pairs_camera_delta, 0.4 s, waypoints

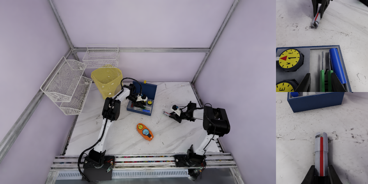R 285 202 986, -73 10 68, 46 -67 59, 20. L 52 122 994, 78 58 24, -33 70 -63, 28. Camera 901, 2 -64 -77

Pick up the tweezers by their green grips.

R: position x=+0 y=+0 z=+0 rotation rx=+0.2 ry=+0.1 rz=+0.2 grip=-20 | L: position x=-11 y=+0 z=-6 rotation rx=+1.2 ry=-0.8 rz=+1.0 grip=+1
